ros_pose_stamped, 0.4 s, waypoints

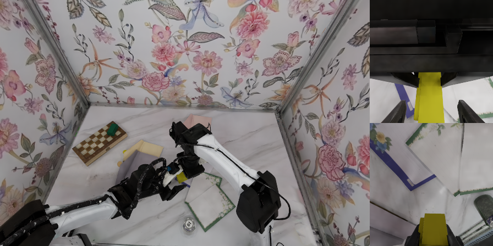R 281 -42 135, -7 8 -99, -86 -51 2, 27. L 258 -10 129, 45 -77 -45, -86 -51 1, 64. Camera -41 -37 861, 62 2 -78, 5 -100 1
right_pose: {position: {x: 0.2807, y: -0.0417, z: 0.1350}, orientation: {x: -0.866, y: 0.497, z: 0.049, w: 0.018}}
right_gripper: {position: 0.0266}
left_pose: {position: {x: 0.2583, y: -0.0099, z: 0.1287}, orientation: {x: 0.740, y: -0.419, z: 0.455, w: 0.262}}
left_gripper: {position: 0.0638}

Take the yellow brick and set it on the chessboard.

right_pose: {position: {x: 0.2809, y: -0.0417, z: 0.1349}, orientation: {x: -0.867, y: 0.496, z: 0.049, w: 0.018}}
right_gripper: {position: 0.0155}
left_pose: {position: {x: 0.2590, y: -0.0118, z: 0.1319}, orientation: {x: 0.738, y: -0.418, z: 0.459, w: 0.264}}
left_gripper: {position: 0.0636}
